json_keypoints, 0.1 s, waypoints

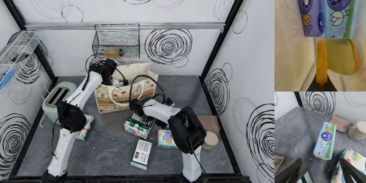R 334 -225 125, 38 -73 -57, -89 -47 0, 84. L 495 99 141, 29 -5 -96, -94 -19 -28, 8. Camera -127 -51 879, 64 -1 -77, -1 -100 1
{"right": {"points": [287.9, -137.2, 193.5, 379.6, -200.3, 124.8, 287.4, -248.8, 125.3]}, "left": {"points": [460.3, 104.2, 255.4, 481.9, 95.9, 136.8, 508.0, 101.2, 144.5]}}

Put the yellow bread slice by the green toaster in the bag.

{"right": {"points": [288.4, -138.0, 195.3, 379.6, -200.7, 125.6, 287.5, -249.1, 126.2]}, "left": {"points": [459.5, 104.7, 255.7, 483.9, 96.5, 137.9, 506.0, 100.8, 144.5]}}
